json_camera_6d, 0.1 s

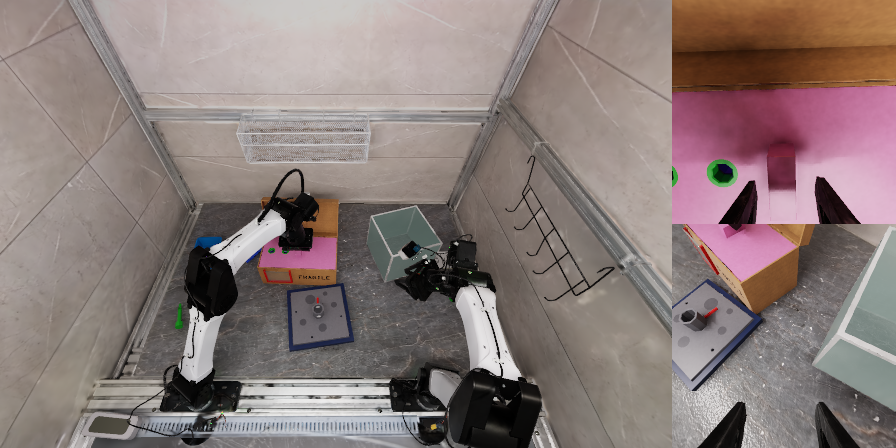R 197 153 803, -58 6 82, 67 -53 52, 48. L -124 78 936, 0 43 90, 100 3 -2, 40. Camera 905, 1 -65 -76
{"right": {"position": [0.197, 0.153, 0.803], "rotation": [-0.463, -0.848, -0.260, 0.675, -0.527, 0.517], "gripper": 0.048}, "left": {"position": [-0.124, 0.078, 0.936], "rotation": [0.038, -0.900, 0.434, 0.999, 0.033, -0.019], "gripper": 0.040}}

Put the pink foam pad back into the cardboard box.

{"right": {"position": [0.232, 0.163, 0.820], "rotation": [-0.318, -0.948, -0.005, 0.839, -0.284, 0.463], "gripper": 0.043}, "left": {"position": [-0.158, 0.076, 0.905], "rotation": [0.016, -0.902, 0.431, 1.000, 0.006, -0.025], "gripper": 0.040}}
